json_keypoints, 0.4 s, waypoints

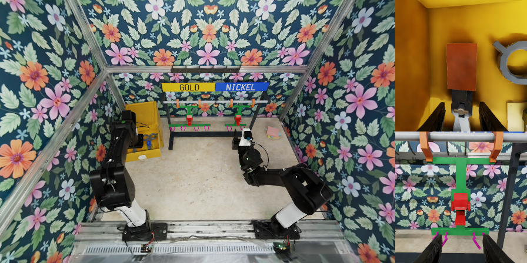R 412 -164 238, 99 0 16, 0 -100 1, 49. L 369 394 177, 28 21 -94, 19 -97 -17, 38. Camera -117 68 886, 63 -1 -77, -1 -100 0
{"right": {"points": [293.3, -164.7, 219.0, 411.6, -129.5, 237.8, 411.8, -198.9, 238.7]}, "left": {"points": [335.3, 368.0, 289.6, 374.0, 365.5, 172.4, 363.2, 422.0, 182.1]}}

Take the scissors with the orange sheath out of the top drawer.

{"right": {"points": [293.3, -164.6, 219.0, 411.7, -128.6, 237.6, 411.9, -199.2, 238.5]}, "left": {"points": [332.4, 367.7, 289.9, 369.4, 379.4, 175.4, 364.0, 407.7, 180.3]}}
